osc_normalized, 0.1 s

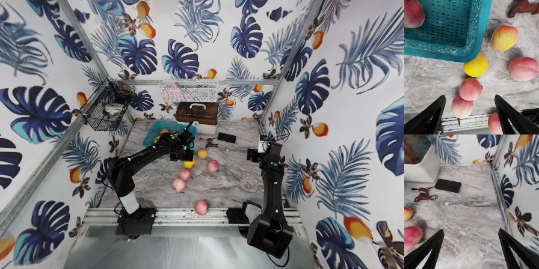R 299 -379 206, 75 -5 -66, -7 -100 -1, 93. L 284 53 154, 18 -7 -98, -6 -100 6, 85. Camera -126 -63 895, 63 1 -78, 0 -100 0

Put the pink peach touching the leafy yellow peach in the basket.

[0.000, 0.000, 0.000, 0.000, 0.000, 0.000, -1.00, -0.153, -0.082, -0.023, 0.019, 0.036, -0.041, -0.84]
